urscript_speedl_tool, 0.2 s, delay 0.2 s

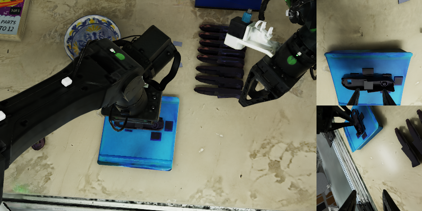R 135 721 251, -56 76 -33, 51 63 58, 39. L -69 794 240, 8 100 1, 99 -8 -14, 32. Camera 860, -4 95 31, 100 4 0

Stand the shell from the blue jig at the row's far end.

speedl(in_tool([0.000, 0.000, 0.000, 0.00, 0.00, 0.00]), a=5) # right
rq_move(149) # right
speedl(in_tool([0.002, 0.009, -0.012, 0.01, 0.02, 0.68]), a=5) # left
rq_move(145) # left
